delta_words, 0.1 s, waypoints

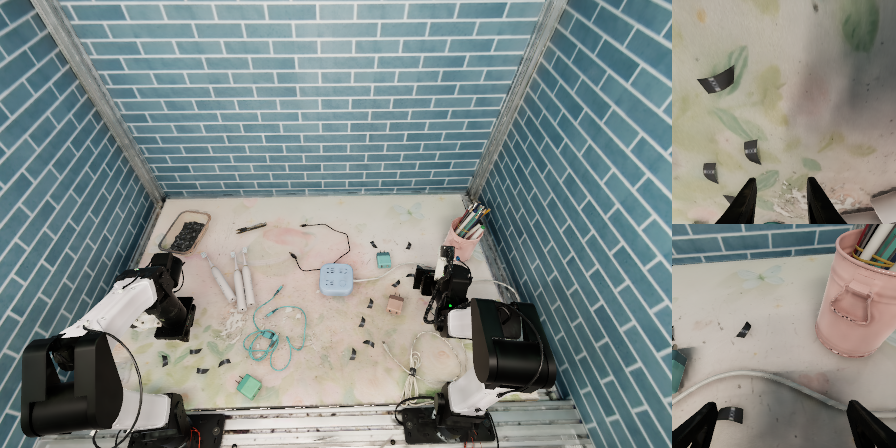R 287 819 518, 7 47 88, 100 1 -9, 92. L -380 824 338, 0 100 -1, -3 1 100, 36. Camera 881, 0 76 65, 100 0 0

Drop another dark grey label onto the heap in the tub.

R right 0 tipaway 0 L right 11 down 24 near 31 ccw 2 close 1
